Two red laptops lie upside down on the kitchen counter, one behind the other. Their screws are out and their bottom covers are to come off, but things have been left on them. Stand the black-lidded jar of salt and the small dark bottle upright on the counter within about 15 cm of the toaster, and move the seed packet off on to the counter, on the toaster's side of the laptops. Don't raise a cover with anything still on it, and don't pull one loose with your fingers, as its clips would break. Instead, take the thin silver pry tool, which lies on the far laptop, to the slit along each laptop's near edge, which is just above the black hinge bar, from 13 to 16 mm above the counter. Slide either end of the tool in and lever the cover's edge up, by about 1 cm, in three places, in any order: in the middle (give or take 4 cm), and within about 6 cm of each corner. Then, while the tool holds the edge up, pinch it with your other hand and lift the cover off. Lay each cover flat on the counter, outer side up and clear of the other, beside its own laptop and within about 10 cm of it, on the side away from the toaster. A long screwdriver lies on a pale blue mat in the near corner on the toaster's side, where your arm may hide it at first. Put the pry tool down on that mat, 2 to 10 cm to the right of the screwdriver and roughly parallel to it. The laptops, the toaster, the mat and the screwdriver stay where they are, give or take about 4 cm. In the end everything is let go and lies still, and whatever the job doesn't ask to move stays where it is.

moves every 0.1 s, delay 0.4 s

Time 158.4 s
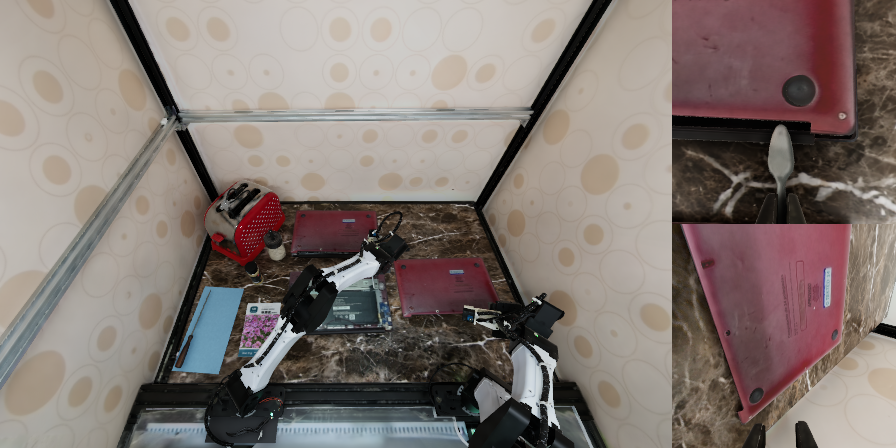C551 R618705334505571570507429570020 L531721382497584554600501505005

L501501504
L501499502
L501498500498502498495
L502497500499502498495
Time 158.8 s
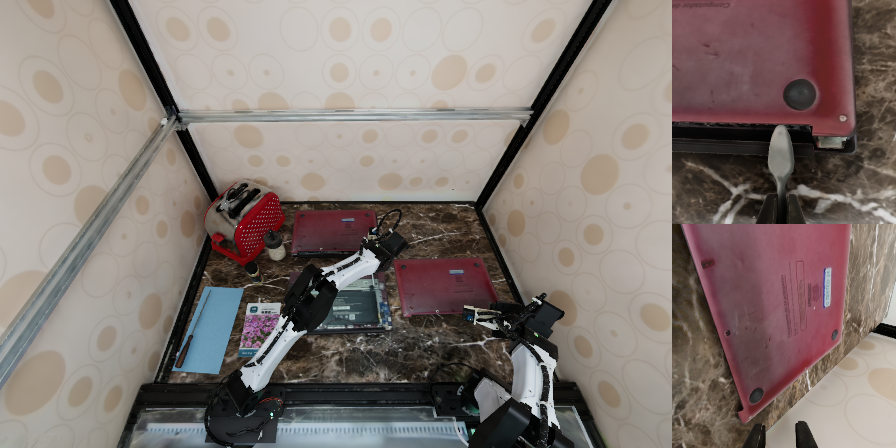C551 R618705334505571570507429570020 L531720384497584555600501505005

L502496500499501497495
L502494500499501497495
L502494500499501497495
L502494500499501497495
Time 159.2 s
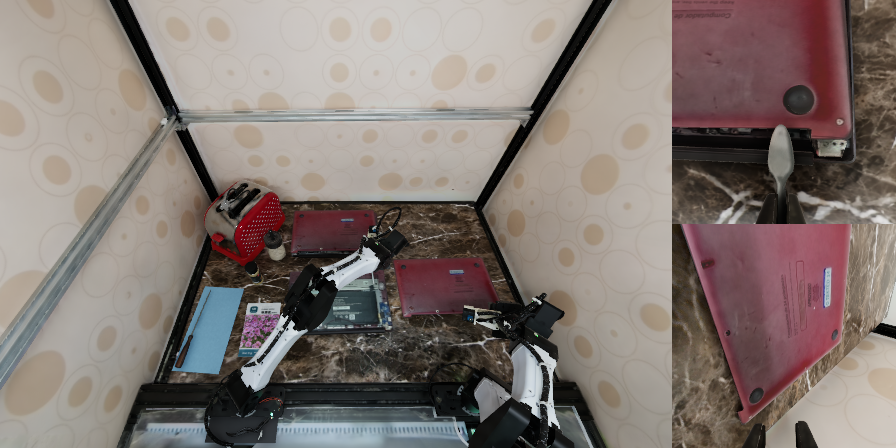C551 R618705334505571570507429570020 L531720385496584555600501505005

L502494500499501497495
L502494500499501497495
L502494500499501497495
L502494500
L501494500
L501493500
L501493500
L501493501
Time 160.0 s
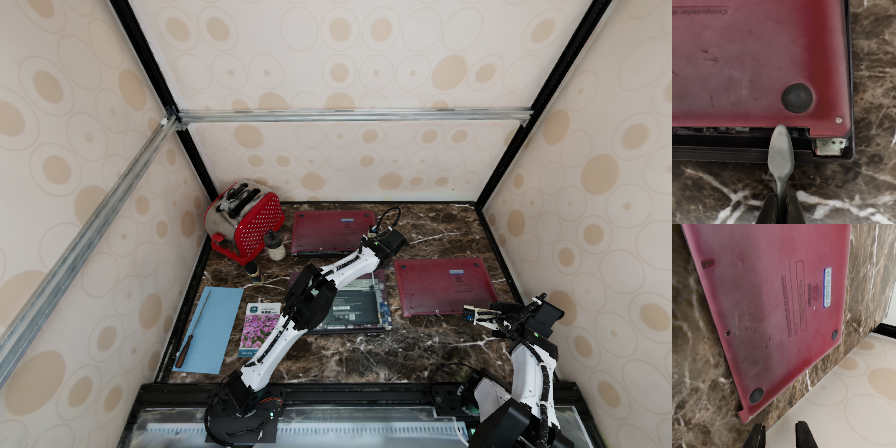C551 R618705334505571570507429570020 L531720385498584554600500505005

L500493501
L500494501
L500495501
hold
